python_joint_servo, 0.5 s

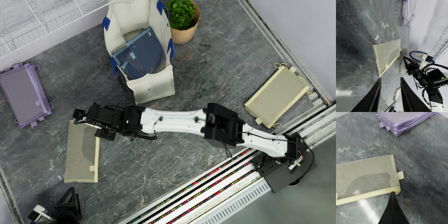R joints 52 146 125 -30 3 2, 406 194 52, 43 47 -77, 74 -67 1, 0. L joints 52 75 23 -24 60 -17, 233 362 74, 75 -45 -48, 42 -24 87, 39. Camera 102 87 1010, 22 -13 -97, -51 -86 0
right.servo_j([0.905, 2.546, 2.184, -0.527, 0.046, 0.036])
right.gripper.move(0.000)
left.servo_j([0.913, 1.302, 0.403, -0.422, 1.054, -0.293])
left.gripper.move(0.039)

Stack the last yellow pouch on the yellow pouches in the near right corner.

right.servo_j([0.893, 2.768, 2.389, -0.372, -0.008, -0.012])
left.servo_j([0.913, 1.302, 0.403, -0.432, 1.054, -0.291])
